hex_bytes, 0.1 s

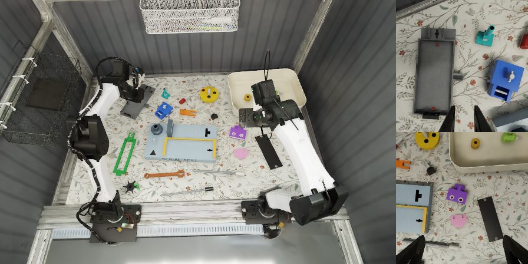R 193 707 464, -2 87 50, 100 0 3, 93. L -296 830 681, 17 87 47, 93 1 -36, 19. Camera 959, -2 86 50, 100 3 0

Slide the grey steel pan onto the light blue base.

8008008008008008000008087DA8777F17EC802CBC
